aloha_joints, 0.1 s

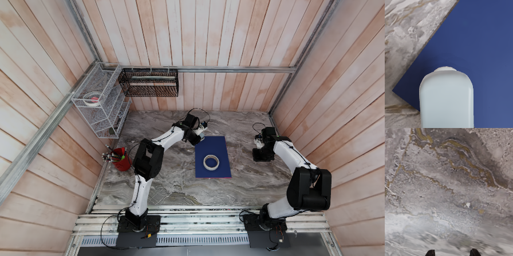R joints -5 89 62 -53 -1 -4, 302 -328 84, 17 0 -99, 0 -100 0, 30. L joints -29 125 100 -35 12 20, 450 11 70, 31 -41 -85, -80 -60 0, 27. Camera -115 51 892, 63 -1 -78, -1 -100 0
[-0.507, 2.185, 1.738, -0.611, 0.216, 0.354, 0.29, -0.086, 1.552, 1.086, -0.928, -0.015, -0.078, 0.31]

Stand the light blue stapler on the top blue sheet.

[-0.630, 2.323, 1.952, -0.685, 0.169, 0.257, 0.00, -0.086, 1.552, 1.086, -0.928, -0.015, -0.078, 0.33]
